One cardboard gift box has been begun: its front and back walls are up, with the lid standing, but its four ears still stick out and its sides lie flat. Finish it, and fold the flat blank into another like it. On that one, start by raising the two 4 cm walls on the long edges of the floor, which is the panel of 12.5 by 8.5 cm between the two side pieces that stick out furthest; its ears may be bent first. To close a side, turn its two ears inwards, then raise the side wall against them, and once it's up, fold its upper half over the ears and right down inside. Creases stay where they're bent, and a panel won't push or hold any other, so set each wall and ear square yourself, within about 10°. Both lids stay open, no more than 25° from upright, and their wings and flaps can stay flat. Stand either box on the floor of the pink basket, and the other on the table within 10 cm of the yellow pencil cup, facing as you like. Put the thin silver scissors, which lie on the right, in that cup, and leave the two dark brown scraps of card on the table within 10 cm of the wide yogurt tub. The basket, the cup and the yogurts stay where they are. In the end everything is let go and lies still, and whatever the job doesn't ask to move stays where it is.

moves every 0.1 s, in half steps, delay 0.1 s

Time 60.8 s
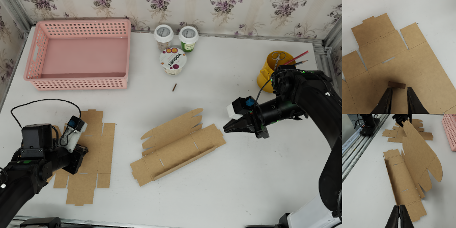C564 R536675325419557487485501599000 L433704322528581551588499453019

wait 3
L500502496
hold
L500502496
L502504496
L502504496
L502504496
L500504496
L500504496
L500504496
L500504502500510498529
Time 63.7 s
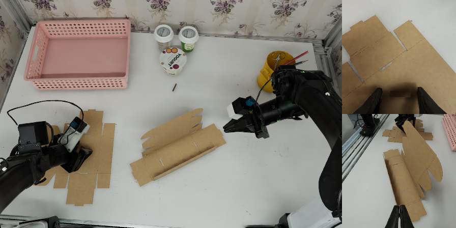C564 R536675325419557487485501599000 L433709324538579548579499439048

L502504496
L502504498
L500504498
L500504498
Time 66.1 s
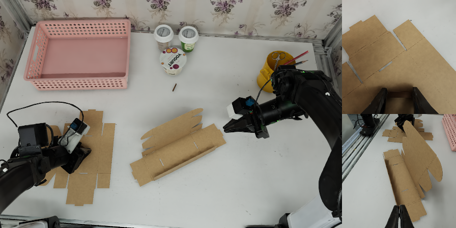C564 R536675325419557487485501599000 L433709325538578549579501438031

L498502498498498502491
L496502498498498502491
L498502498500498502495
L498502498500500502495
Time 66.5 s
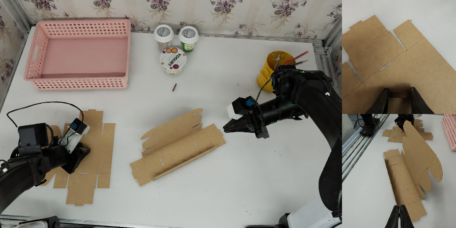C564 R536675325419557487485501599000 L433709325538578549579501438028

L498502498500500502495
L498502498498500502506
hold
hold
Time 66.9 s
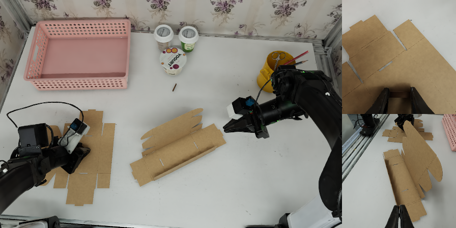C564 R536675325419557487485501599000 L433709324538578549579501438028

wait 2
L498482498
L498464498
L500464500
L503466512
L507468523511502495500
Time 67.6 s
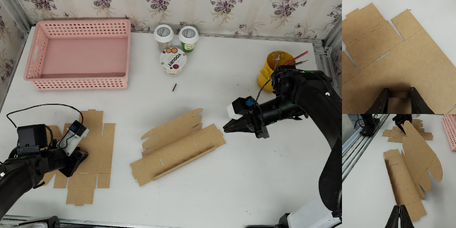C564 R536675325419557487485501599000 L432709320535583544580499440028

L508466533515504494500
L508466533517504494500
L508466533518504496500
L508466533518504496500
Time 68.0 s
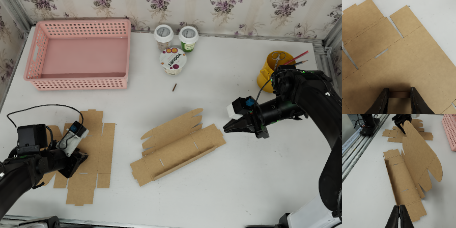C564 R536675325419557487485501599000 L432709320534583543580498440028

L508470531515504494500
L507478523513504494500
L506488513507502495500
L502496504
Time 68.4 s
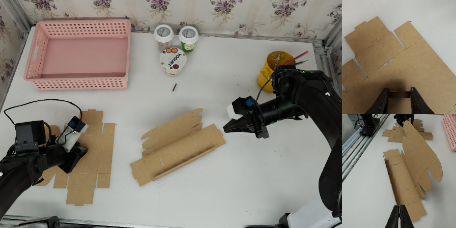C564 R536675325419557487485501599000 L433705324536580548579501439028

hold
hold
hold
hold
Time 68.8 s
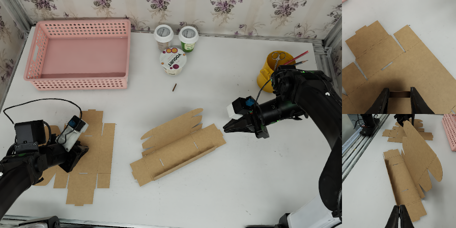C564 R536675325419557487485501599000 L433705324538579549579501438028

hold
hold
L500504498
L500504498
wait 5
L500504498
L520498518498498500500
L543490539498494500500
L575484573498490502500
L592476608500482502500
L598474629502474502500
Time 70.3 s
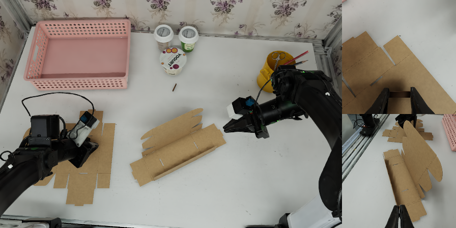C564 R536675325419557487485501599000 L445704330539580545577499436028

L597478633502468502500
L595484632502466502500
L596488627502468502500
L596494625500468502500
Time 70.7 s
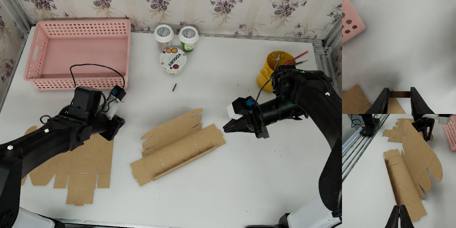C564 R536675325419557487485501599000 L462702348535581547581499441028

L597498621498470502500
L592506614497472504500
L587514604495474505500
L573524584493476507500
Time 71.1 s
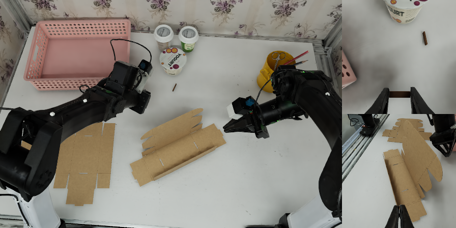C564 R536675325419557487485501599000 L482700368532579552586498449028

L559530569493478507500
L538534548493482509500
L524536535493484509500
L506544519493488509500
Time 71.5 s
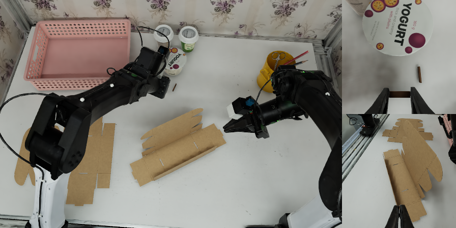C564 R536675325419557487485501599000 L494702380529580553589498455028

L497552508495490507500
L492544503497492506500
L492532503499494506500
L492524503499494506500
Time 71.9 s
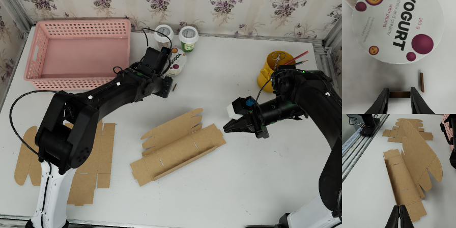C564 R536675325419557487485501599000 L495706381527581552590497457028

L494522503501496506500
L494522503499496506500
L494524503499496506500
L494520501499496506500
L498512500
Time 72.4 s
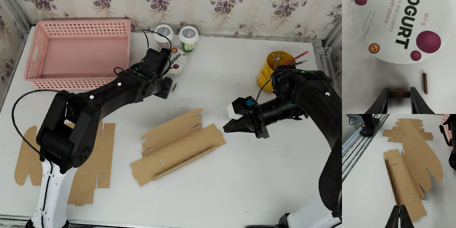C564 R536675325419557487485501599000 L494709381525582552591499459028

L500498502
L500496502
L500496502
L500496502
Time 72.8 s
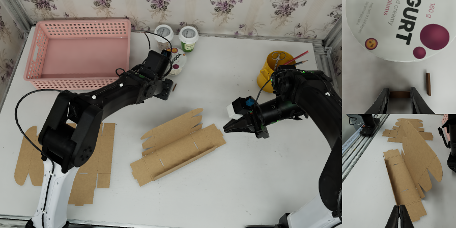C564 R536675325419557487485501599000 L494710381523582552591500459028

L500496502
L500496502
L500496502
L500496502
L500496502
L500496502
L500496502
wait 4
L500500500500502498514
L500500500500502498512
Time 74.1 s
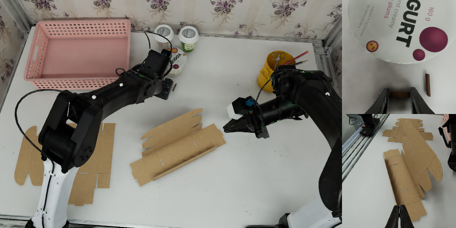C564 R536675325419557487485501599000 L494709381523582552591500459030

L502500498500502500508
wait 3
L498478496
L497458492
L488452483502502498495
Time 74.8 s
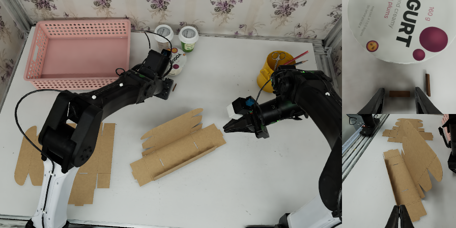C564 R536675325419557487485501599000 L494710381523582552591500459041

L479444478504506498495
L463432462507510495492
L450430452509514493494
L431426434511520491500
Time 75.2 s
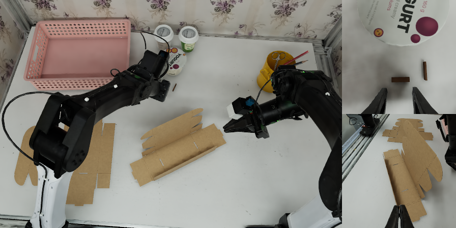C564 R536675325419557487485501599000 L490706376524583551590500457032

L427420426515524488500
L425416410516530486500
L430414404518532486500
L437420393518536486500
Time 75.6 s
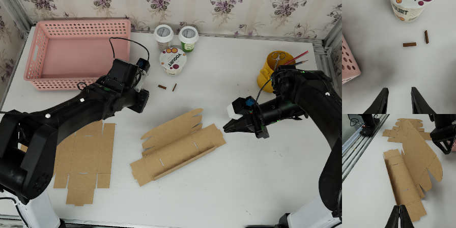C564 R536675325419557487485501599000 L476697362532581550586497450031

L444430384518536486500
L452442371516538486500
L459454362515538488500
L478468352513538488500
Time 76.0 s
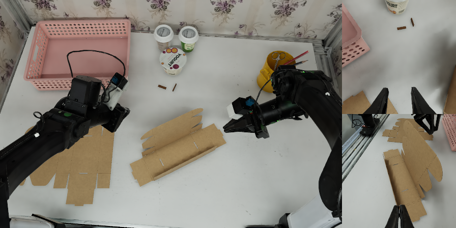C564 R536675325419557487485501599000 L463685342545573552577497437031

L493484342509538489500
L527506342507538489500
L550522345505538489500
L586538367503538492500
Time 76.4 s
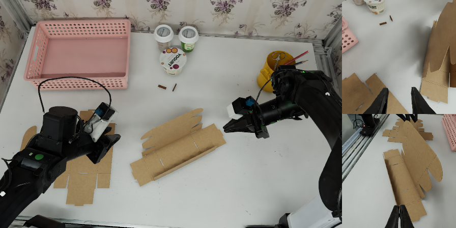C564 R536675325419557487485501599000 L464682319558566549565499424031

L604546391503532490500
L619548433505522489500
L625542467508514487500
L615528500512506486500
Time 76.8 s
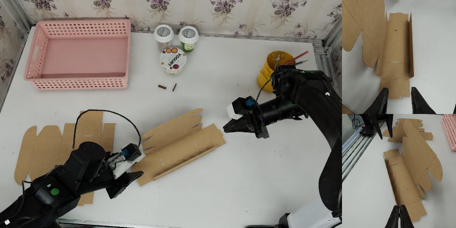C564 R536675325419557487485501599000 L480690301568565533546498411031

L603508518516502482500
L568482526518496480500
L542464527515494478500
L523460523512494482500
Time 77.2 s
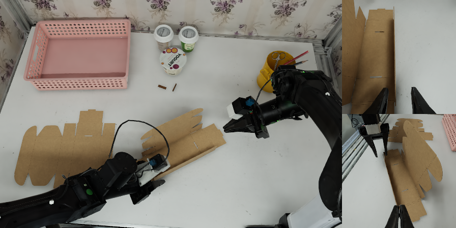C564 R536675325419557487485501599000 L493699299570565530541498409031

L516468516508494487500
L509478511507496491500
L509480509505496493500
L507484507503498494500
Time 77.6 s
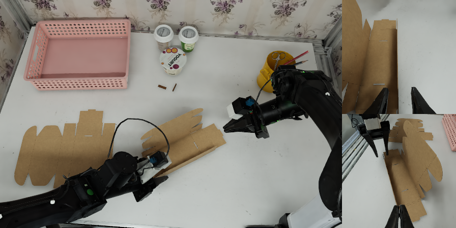C564 R536675325419557487485501599000 L495696301572560533542499409031

L504488503
L502492502
L502494502
L500496502
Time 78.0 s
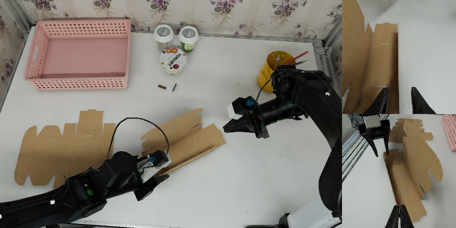C564 R536675325419557487485501599000 L496695301573559534543499410031

hold
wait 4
L515510508
L528516515
L537522520500498502500
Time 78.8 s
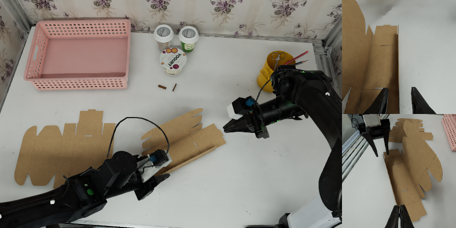C564 R536675325419557487485501599000 L497694303574558535543499410031

L528522517
L517522508
L507524505
L502530502
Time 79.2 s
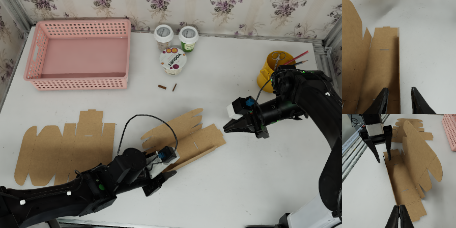C564 R536675325419557487485501599000 L501697305574558535543500410031

L498534496
L495538495
L491540493
L489542489497500504500
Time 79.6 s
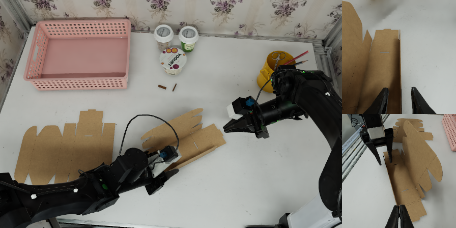C564 R536675325419557487485501599000 L503698306574556536543500410031

L487538490495500507500
L487532490495500507500
L489528489495500507495
L489528489495500507495
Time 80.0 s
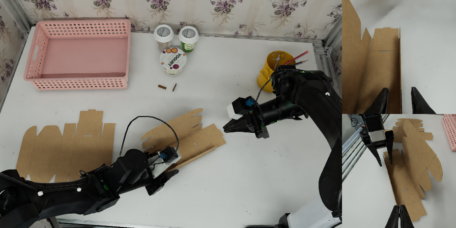C564 R536675325419557487485501599000 L503699306575556536543500410028

L489528489495500507492
L489528489495500507494
L489526489495500507500
L489520491
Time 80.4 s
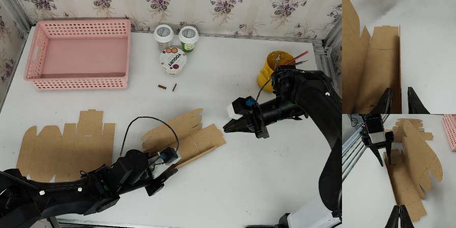C564 R536675325419557487485501599000 L502701305574557536543500410021

L494510497
L498504498
L500502500500498500495
L498502500500498500495
